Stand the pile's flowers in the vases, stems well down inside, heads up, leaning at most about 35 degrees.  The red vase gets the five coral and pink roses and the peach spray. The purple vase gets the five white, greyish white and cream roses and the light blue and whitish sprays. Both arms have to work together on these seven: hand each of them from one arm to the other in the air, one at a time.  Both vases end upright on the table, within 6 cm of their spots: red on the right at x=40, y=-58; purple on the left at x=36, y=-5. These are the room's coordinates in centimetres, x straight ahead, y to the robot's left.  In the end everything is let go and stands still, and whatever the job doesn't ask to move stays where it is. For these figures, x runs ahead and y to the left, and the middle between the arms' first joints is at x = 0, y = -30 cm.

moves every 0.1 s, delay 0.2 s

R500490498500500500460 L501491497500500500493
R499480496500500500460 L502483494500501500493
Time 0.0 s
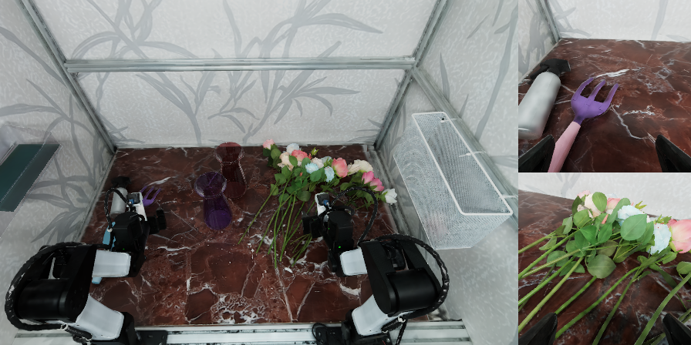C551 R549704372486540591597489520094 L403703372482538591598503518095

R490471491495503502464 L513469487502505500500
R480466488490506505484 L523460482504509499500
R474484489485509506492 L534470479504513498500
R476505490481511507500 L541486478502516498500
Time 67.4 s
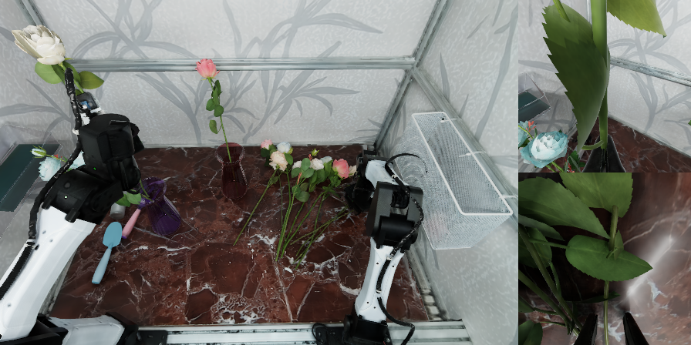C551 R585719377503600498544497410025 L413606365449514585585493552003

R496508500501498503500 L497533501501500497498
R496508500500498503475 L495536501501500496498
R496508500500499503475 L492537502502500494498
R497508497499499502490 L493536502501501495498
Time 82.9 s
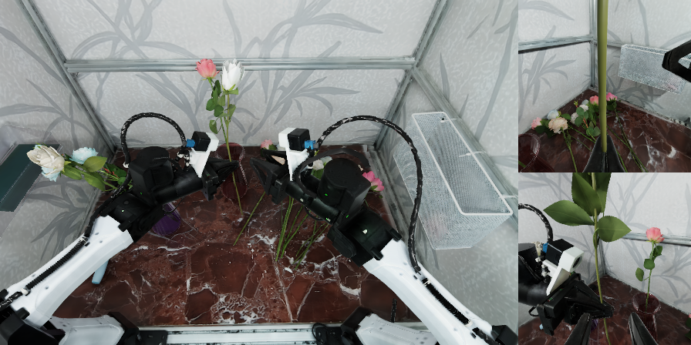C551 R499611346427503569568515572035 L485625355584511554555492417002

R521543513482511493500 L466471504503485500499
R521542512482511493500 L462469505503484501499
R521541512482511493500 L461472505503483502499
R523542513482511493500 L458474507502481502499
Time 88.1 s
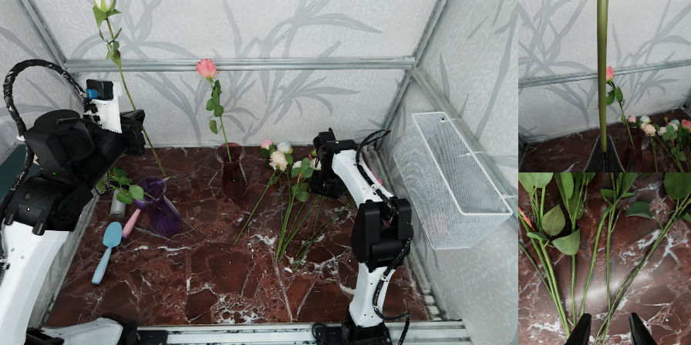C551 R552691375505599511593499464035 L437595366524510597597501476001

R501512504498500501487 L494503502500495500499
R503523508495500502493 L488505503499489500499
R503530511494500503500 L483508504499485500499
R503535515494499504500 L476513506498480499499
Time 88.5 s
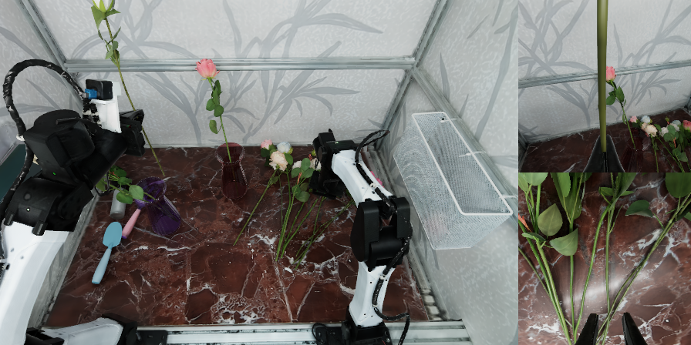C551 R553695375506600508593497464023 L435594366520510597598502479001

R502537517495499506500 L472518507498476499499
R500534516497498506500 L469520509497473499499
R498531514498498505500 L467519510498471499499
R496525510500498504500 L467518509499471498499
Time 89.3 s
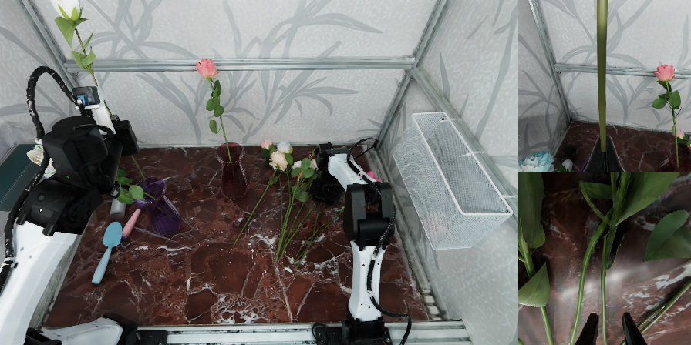C551 R555714380503600498593497463023 L420600367478511597598502522001

R497520500 L495549503501494499499
R496513500 L498540501503497498499
R497508500 L499537501504498497499
R497508499 L500523503504498497499
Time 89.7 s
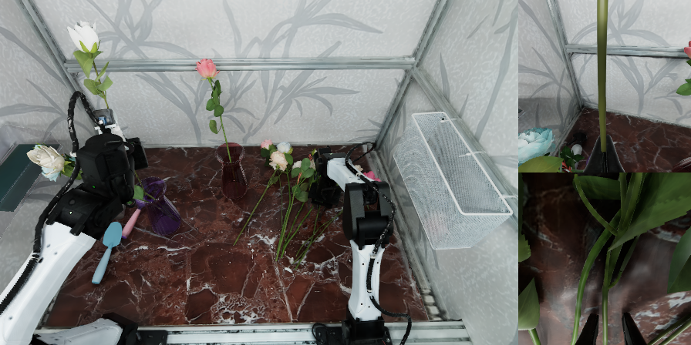C551 R555719380502600498593497463023 L416618369468517593595506531001

R496508499 L501528506502499498499
R496508499 L501533507499499498499
R497508499 L500534506
R497508499 L501538508495499499499
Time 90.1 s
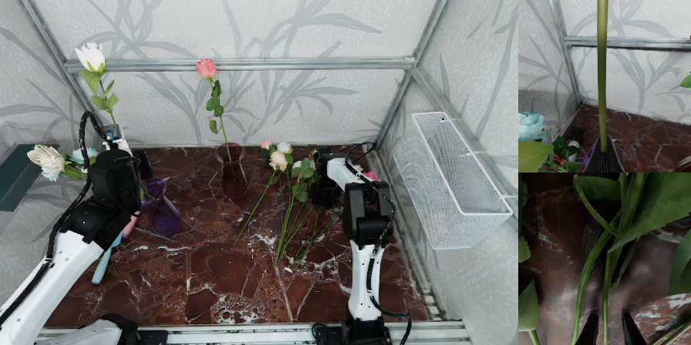C551 R555719380502600498593497463023 L416628369468516593595504532001

R497508499 L501542510494499499499
R497508499 L501539510494499499499
R497508499500499502477 L501547511491500499499
R497508499500499502477 L501548512490500499499
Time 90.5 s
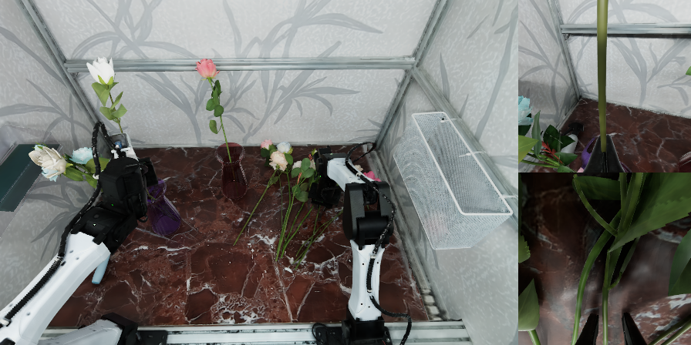C551 R555719380502600498593497463023 L416637371467520592594505533001

R499507497499499501491 L501551512488500499499
R500507495 L502554512486500499499
R499507495 L502551510486500499499
R499507495 L501550508486500499499
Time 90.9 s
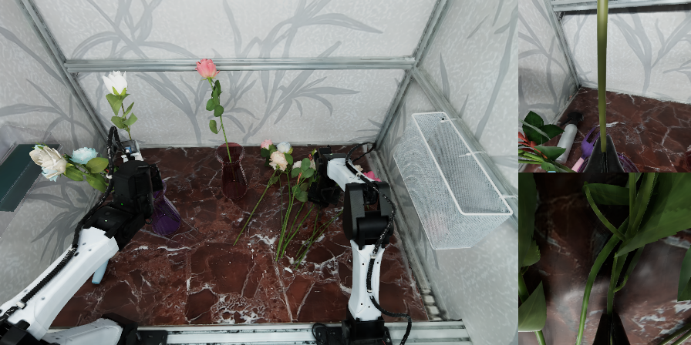C551 R555719381500600500593500463003 L416647374467528590594508532001

R501499499501499499497 L500544505487500499499
R502490502504499497497 L500539503489500500499
R505480513508498496497 L499530500491500500530
R508470524512498494497 L499523499494500500530
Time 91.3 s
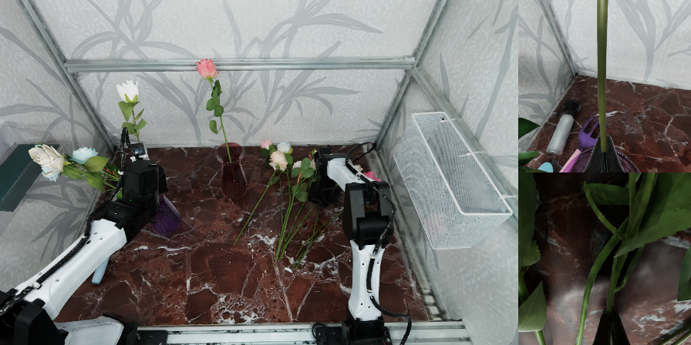C551 R555719381500600500593500463003 L417657377467537587594510531001

R509465529513497493497 L499521498494500500520
R510456538517497493497 L499520498495500500500
R510453541517497493497 L498520498495499500500
R510455537516497493497 L498520498495499500500
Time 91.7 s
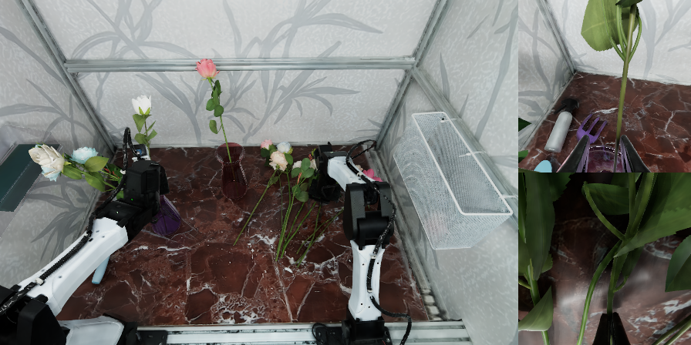C551 R556715387505600508594498465003 L417658377468538587595510531030

R511455537516498493497 L501517492495499501500
R513459535514498493497 L505511485497500501500
R512462533513498493497 L506504481
R509458527513497493497 L509497472
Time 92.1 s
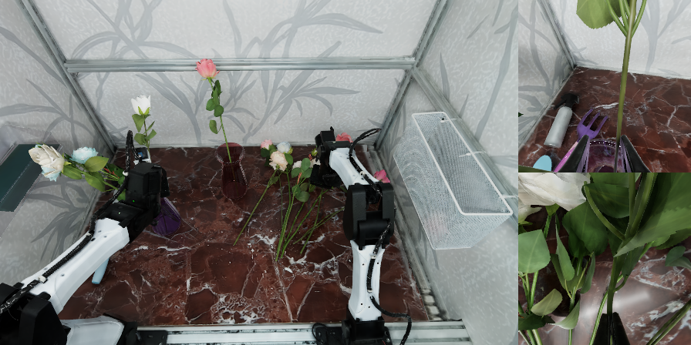C551 R558705397509597521594499467003 L417663376467542585594511531030

R504456518512497493497 L511493465
R500453514513497493497 L511493462
R495444511514496493497 L510492464501501500512
R492435507516496494497 L509491467502503500512
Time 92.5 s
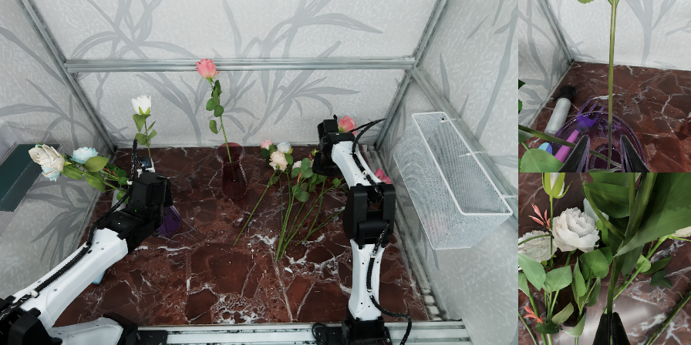C551 R560697404513594532595498468003 L421663368470543585595511528030

R486424506519495494497 L510491469502506500506
R488430504517496496497 L507493478502505500500
R487431503518495496497 L507492485502507500500
R487433502517495496497 L508492490502511499500
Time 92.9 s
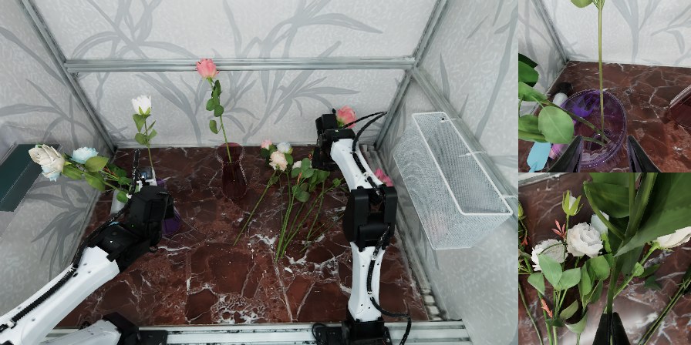C551 R559688406516590539596495472003 L426660359476541588597509523041

R483431501518494496497 L513490490503515499500
R485440502516495497497 L512490492503513500500
R482438501518494499497 L515488494504515499500
R479436500520493500497 L516487495504517499500
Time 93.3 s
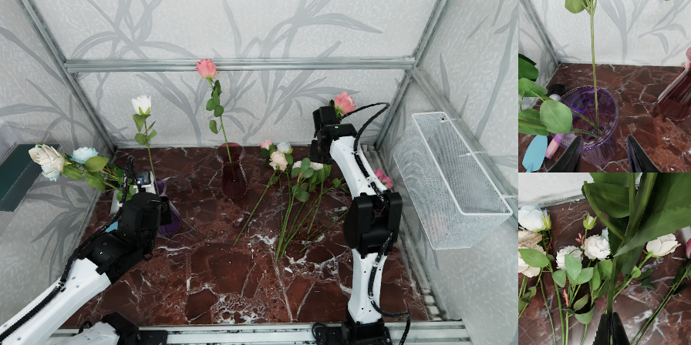C551 R555676405517586548597495476003 L428658355484540590599506514041

R474431499522491500497 L518485493505519498500
R478441499518493500497 L514485495505515499500
R476445498518492501497 L516484495506516499500
R474448497518491501497 L518485494505517499500
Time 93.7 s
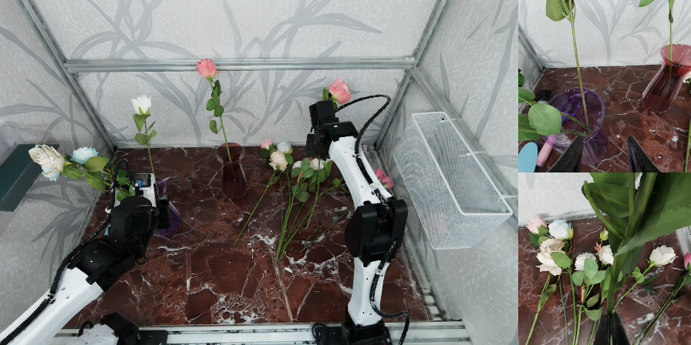C551 R549665405513580559598497482003 L431656353498538592600503501041

R470444495520489502497 L519483493506519498500
R465437494522487503497 L520480492507520497500
R463433494523487504497 L520479491508521497500
R463434495523487504497 L521480491508522497500
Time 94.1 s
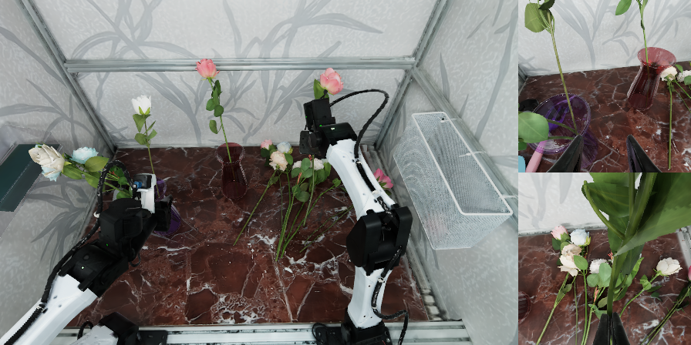C551 R541656403507573568600498492003 L436653351515535592599500484041

R463437494522486504497 L522480490508522498500
R463439493522486505497 L524479490508523498500
R463438492521486505497 L524478489508523498500
R463435491522486505497 L523476489509523497500
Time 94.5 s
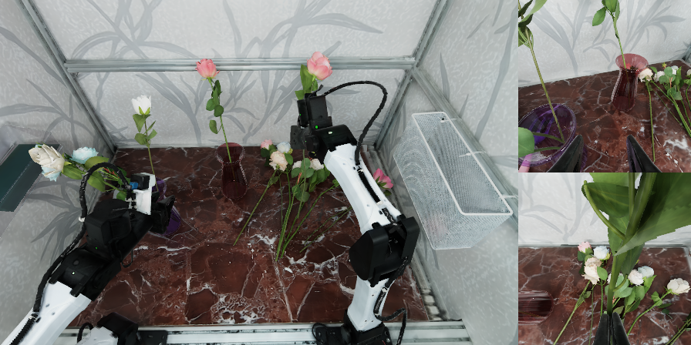C551 R532645402498563577600500503003 L439650349529532590595498470041

R462433490523486505497 L523473488510523496500
R463431489523486506497 L523470487511523496500
R464428487524486506497 L524468486512523496500
R464428487524485506497 L523466486512523496500
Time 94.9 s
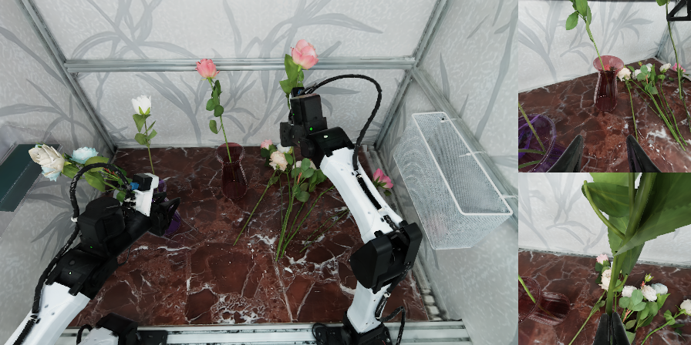C551 R520635400485552584599501517003 L444648347549529582587494451041

R464426486524485506497 L523465486513523496500
R464424485524485507497 L522464486513523496500
R474431486521489507497 L518468488512518497500
R474429485521489507497 L517469488512518497500
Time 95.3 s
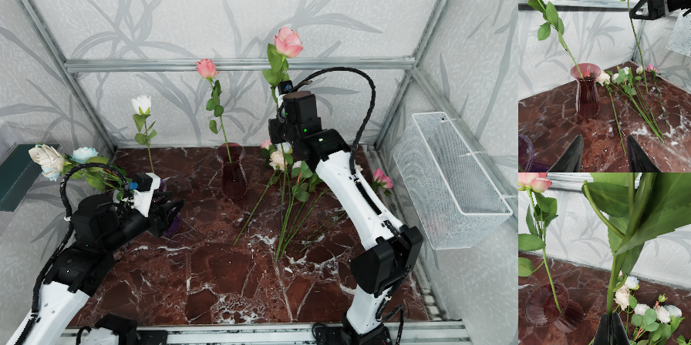C551 R512628399475543587596500528003 L449645344562524574578492437041

R474430485521489507497 L517468488512518496500
R468425483523487508497 L516468488512518496500
R464425483524485508497 L516468488512518496500
R465432484522486507497 L515469487513517497500
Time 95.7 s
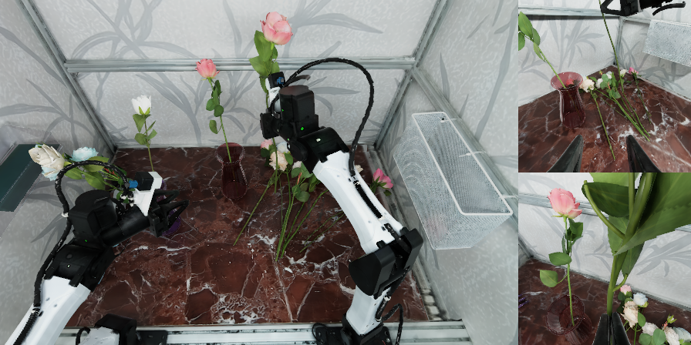C551 R503616397465530589593498538003 L454641342575519563565491425041

R474445488518489506497 L512472489512513498500
R477452489516490505497 L509475490511511498500
R480457489514491504497 L507477492510509499500
R480456489514491505497 L506478494510507499500
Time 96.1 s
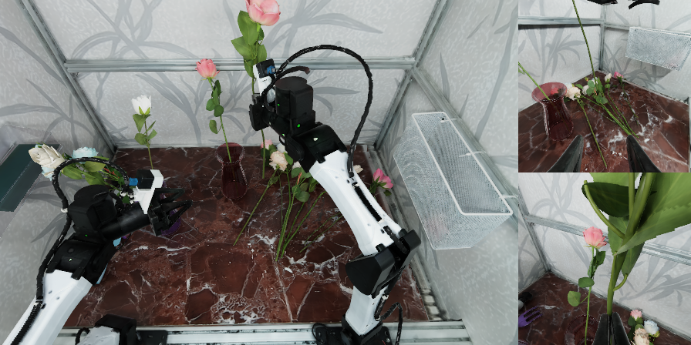C551 R495605395454518587588496547003 L457638340583515554556492417041

R482457487514492505497 L505479494510506499500
R485459487513493505497 L504480494510505499500
R488463488511494505497 L503481495509504499500
R489463489511495505497 L502482496509503499500
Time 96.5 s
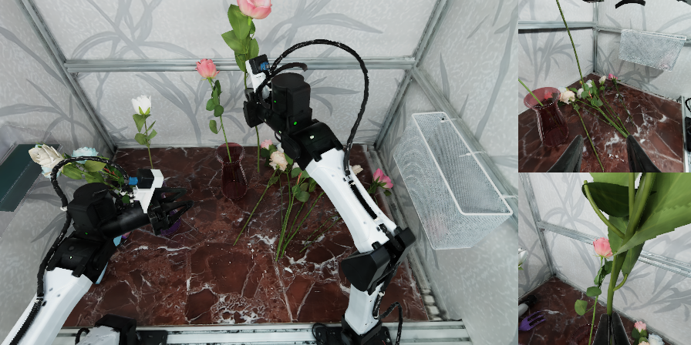C551 R491601394450513586586494551003 L458637339585513551552492415041

R490465489511495505497 L502483497508503500500
R489465489511495505497 L502484497508502500500
R489465488511494505497 L501485497507502500500
R490464488510494505497 L501487497507502500500
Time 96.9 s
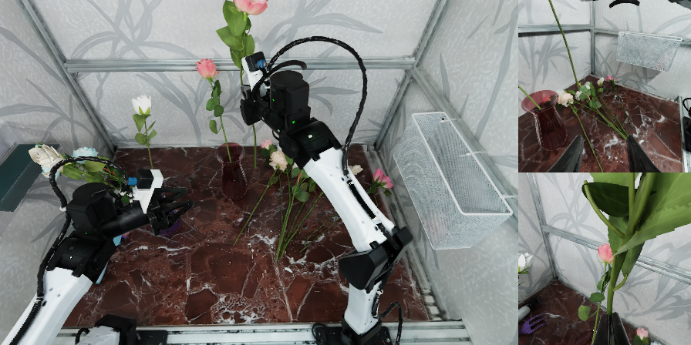C551 R489599394448511585585493553003 L458636339586512550550493414041

R492466488510495505497 L501490498505501500500
R494469488509496505497 L500494499503501500500
R495473489508497504497 L500497499
R495474489507497504497
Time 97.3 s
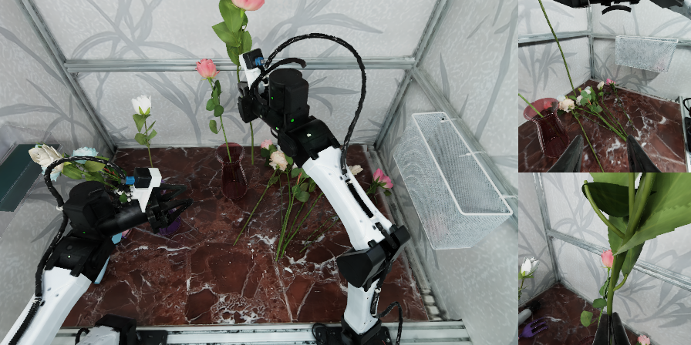C551 R487596394446508584583492555003 L459632338587509549549498413041

R496474489507497504497
R496474489507497504497
R497476491507497504497
R499482493505498503497
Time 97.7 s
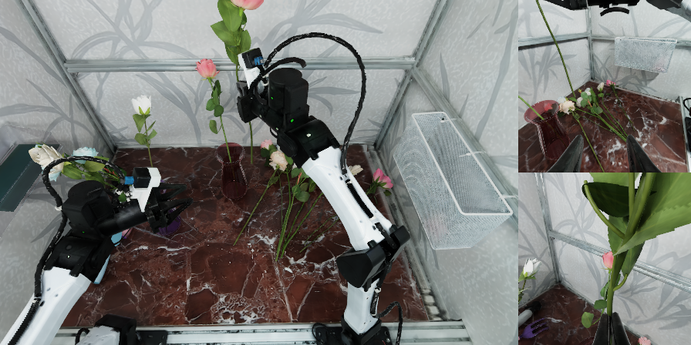C551 R487595393445506583583491555003 L459632338587509548549499413041

R500488496503499502497
R501493497
R501496498
hold
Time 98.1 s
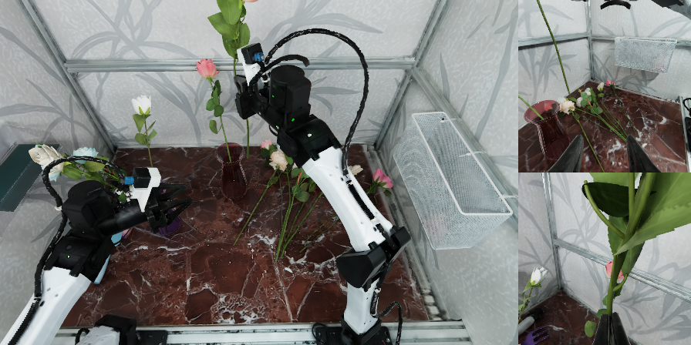C551 R486590392443501582582491556003 L459632338587509548549499413041

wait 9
R495502502502500501497
R490502504504500503497
R481505509508500505497
R475507513511501507497
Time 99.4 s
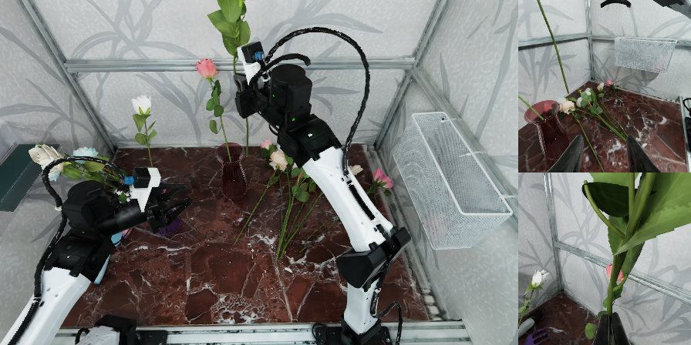C551 R485590391443499582582491557003 L459632338587509548549499413041

R478515515511502507497
R482523517510503507497
R489534517506503504497
R495536515504503503497
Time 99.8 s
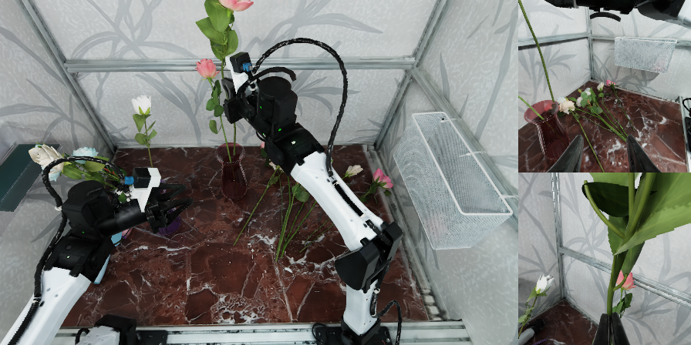C551 R477594393441492580581491558003 L459632338587509548549499413041

R497535513502503502497
R498534511501503502497
R500520508502502502497
R498523510500502501497
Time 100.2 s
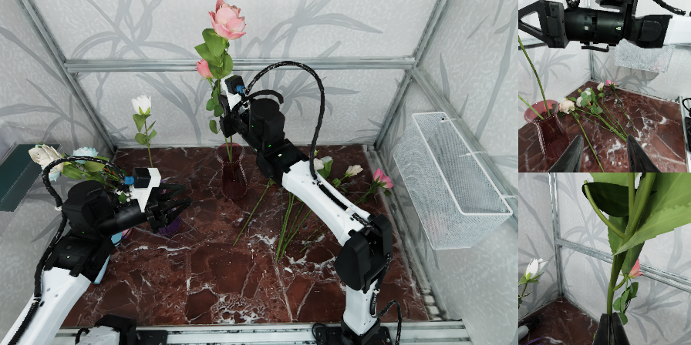C551 R474609397442492581581491558003 L459632338587509548549499413041

R496529513497502500497
R496531514496502500497
R493545519492502498497
R491554522489502497497
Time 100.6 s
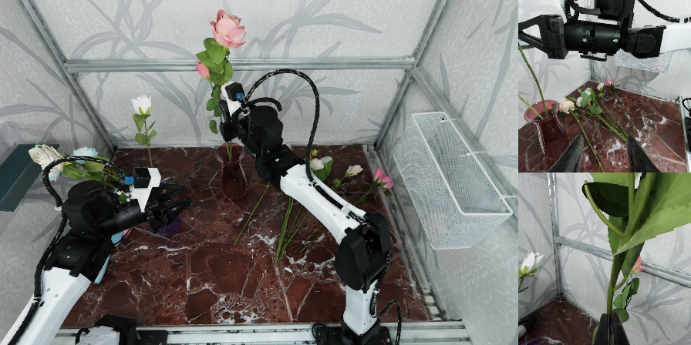C551 R473613398442492581582491557003 L459632338587509548549499413041

R493549520490502498497
R494552521489503498497
R496553521488503498497
R498556521486503498497
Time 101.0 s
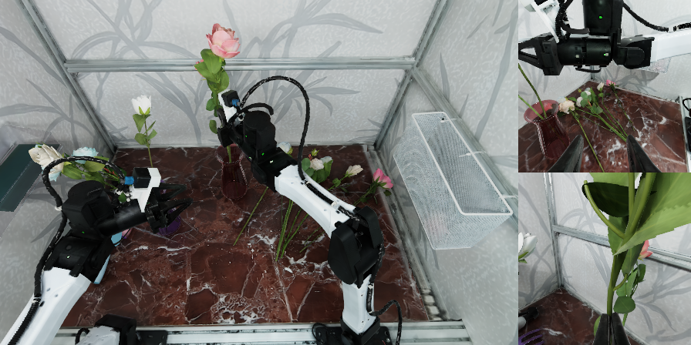C551 R471624402442498581581493558003 L459632338587509548549499413041

R500559522485503497497
R502557520485503497497
R503554519486503498497
R506549519488503499497
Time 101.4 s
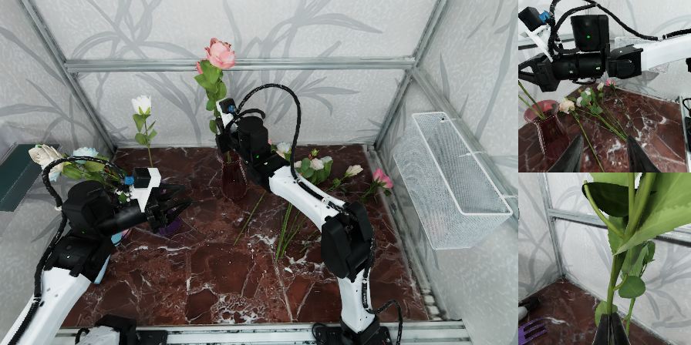C551 R468635405442507581581497558003 L459632338587509548549499413041

R507546519488503499497
R506540516490503499497
R506535514491502499497
R504525511494502500528
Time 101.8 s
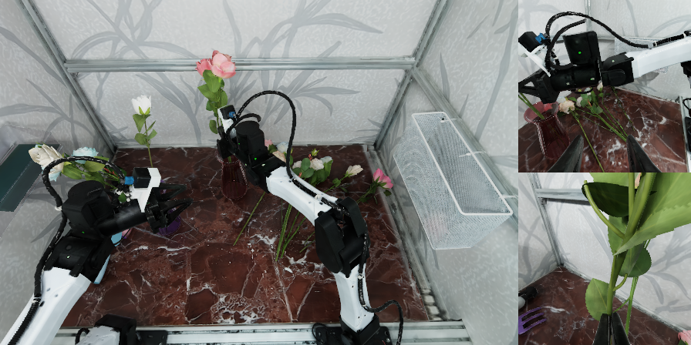C551 R469646409444516581582501557003 L459632338587509548549499413041

R505518509495501500528
R505514508496502500520
R505514508497502500500
R505513508497502500500
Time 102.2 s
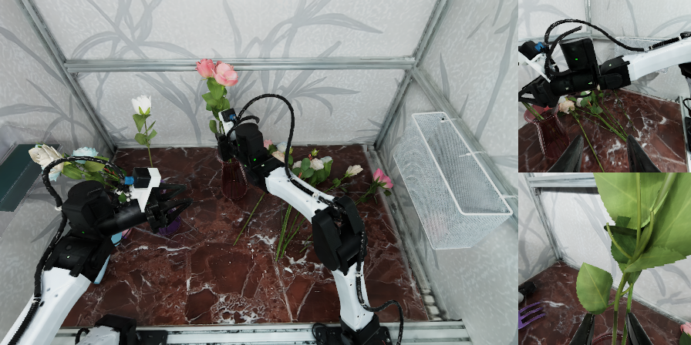C551 R469650409444519581583502556030 L459632338587509548549499413041

R505513508497501500500
R509512500497501500500
R513508490
R518504475
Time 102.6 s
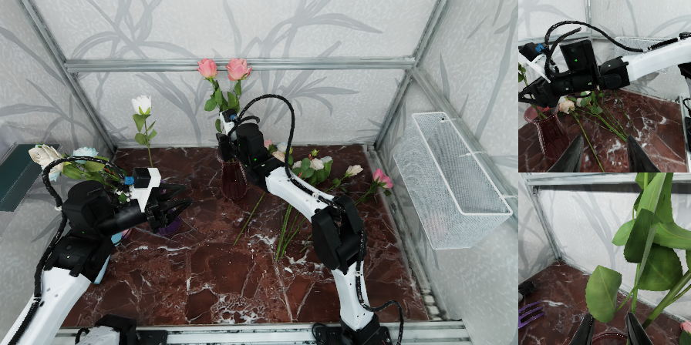C551 R470652411445521581583503555030 L459632338587509548549499413041

R524495463
R522477466504500503500
R523466467507501505509
R525470468506502505509
